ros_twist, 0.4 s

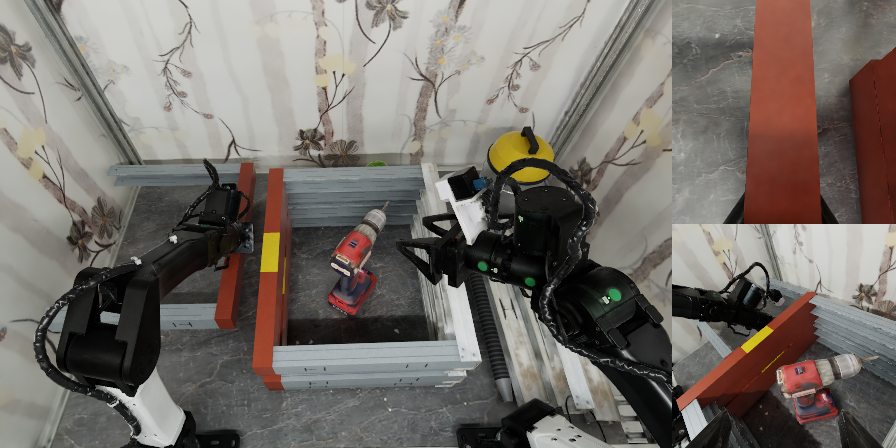R 249 -107 371, 56 73 -39, 71 -67 -24, 70. L 442 242 86, 58 1 -82, 0 -100 -1, 32. Camera -81 20 876, 57 -1 -82, -2 -100 -1

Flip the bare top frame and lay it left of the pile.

right_twist: {linear: {x: 0.092, y: -0.103, z: -0.120}, angular: {x: -0.59, y: 0.62, z: -0.83}}
right_gripper: {position: 0.069}
left_twist: {linear: {x: -0.007, y: -0.006, z: -0.082}, angular: {x: -0.04, y: 0.03, z: -0.01}}
left_gripper: {position: 0.000}
